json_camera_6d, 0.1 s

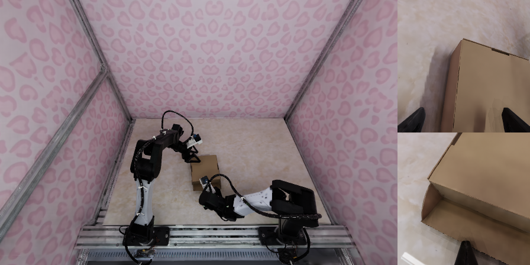R 34 308 862, -35 -7 94, 88 -37 30, 0. L -9 137 957, 78 49 40, 16 47 -87, 85. Camera 892, 0 -63 -77
{"right": {"position": [0.034, 0.308, 0.862], "rotation": [-0.326, -0.927, -0.188, 0.879, -0.370, 0.300], "gripper": 0.000}, "left": {"position": [-0.009, 0.137, 0.957], "rotation": [0.611, -0.737, -0.289, 0.157, 0.470, -0.869], "gripper": 0.085}}

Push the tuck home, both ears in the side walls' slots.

{"right": {"position": [0.034, 0.308, 0.862], "rotation": [-0.326, -0.927, -0.187, 0.879, -0.370, 0.300], "gripper": 0.000}, "left": {"position": [-0.011, 0.139, 0.957], "rotation": [0.616, -0.736, -0.281, 0.161, 0.467, -0.870], "gripper": 0.085}}
